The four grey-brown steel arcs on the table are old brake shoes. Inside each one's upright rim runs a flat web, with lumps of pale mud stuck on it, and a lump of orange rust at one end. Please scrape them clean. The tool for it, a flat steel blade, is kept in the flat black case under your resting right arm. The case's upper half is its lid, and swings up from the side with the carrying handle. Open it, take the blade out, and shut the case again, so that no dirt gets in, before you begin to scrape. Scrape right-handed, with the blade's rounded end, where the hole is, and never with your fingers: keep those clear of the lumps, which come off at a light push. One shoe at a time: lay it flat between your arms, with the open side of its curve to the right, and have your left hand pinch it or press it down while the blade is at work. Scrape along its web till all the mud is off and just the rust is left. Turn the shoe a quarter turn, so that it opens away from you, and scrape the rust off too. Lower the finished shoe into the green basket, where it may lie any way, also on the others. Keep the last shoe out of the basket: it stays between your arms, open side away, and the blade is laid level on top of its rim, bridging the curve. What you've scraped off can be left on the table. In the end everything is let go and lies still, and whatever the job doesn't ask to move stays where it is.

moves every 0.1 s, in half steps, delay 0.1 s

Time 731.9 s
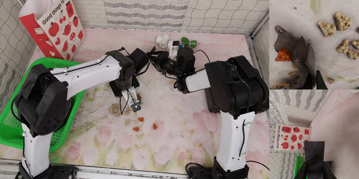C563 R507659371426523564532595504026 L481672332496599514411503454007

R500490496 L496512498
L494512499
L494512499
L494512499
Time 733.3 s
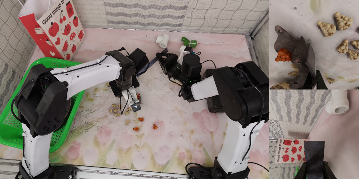C563 R521656369449524583531595492026 L481672332496599514411503454007

R644470489495604513490 L494512499
R615480485495590511490 L494512499
R593486481495580511490 L494512499
R539504486497554506490 L494512499
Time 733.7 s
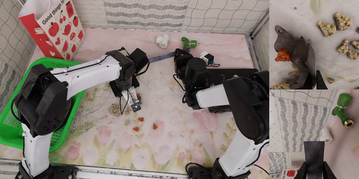C563 R539649368491521597520596481026 L481672332496599514411503454007

R497522488496534504490 L494512499
R463538493494518503490 L494512499
R448550499494510503490 L494512499
R442552503494508501490 L496512498
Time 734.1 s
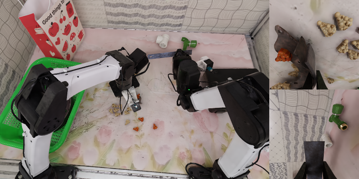C563 R538649366505521598515597478026 L481672332496599514411503454007

R440548504496506500490 L496512498
R456530506500506502490 L494512499
R474520506502506502490 L496512498
R492526503502512504490 L494512499
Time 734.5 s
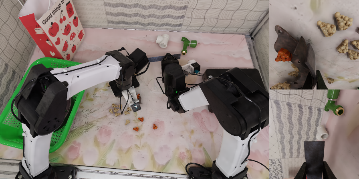C563 R529655366504523597515596477026 L481672332496599514411503454007

R496538498504516504490 L494512499
R489558493500514502490 L496512498
R485570489498514500490 L496512498
R489552493496510500490 L494512499
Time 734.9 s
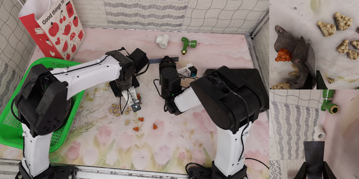C563 R527661365507522597514596477026 L481672332496599514411503454007

R492534497498508500490 L494512499
R492516497500504500490 L496512498
R487514493500500500490 L496512498
R473518486498490498490 L494512499
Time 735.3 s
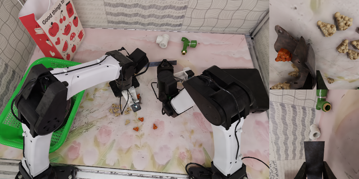C563 R526664364509522597513596477026 L481672332496599514411503454007

R462522479498480496490 L496512498
R454526482495464494490 L494512499
R447526489495452492490 L496512498
R450524499495448490490 L496512498
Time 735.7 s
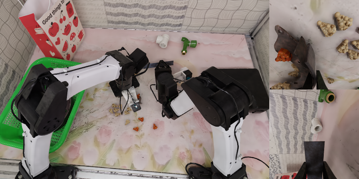C563 R521663363498521598515597479026 L481672332496599514411503454007

R454522504497446490490 L494512499
R464522501497448488490 L494512499
R464522499497446488490 L494512499
R470526497495446486490 L494512499
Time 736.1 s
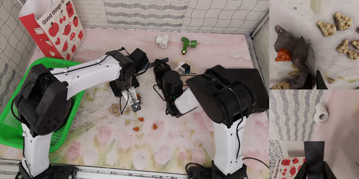C563 R517663364477520595522596485026 L481672332496599514411503454007

R476524496495448486490 L496512498
R490514501493460489490 L494512499
R500500502491470491490 L494512499
R505470508497482494490 L496512498
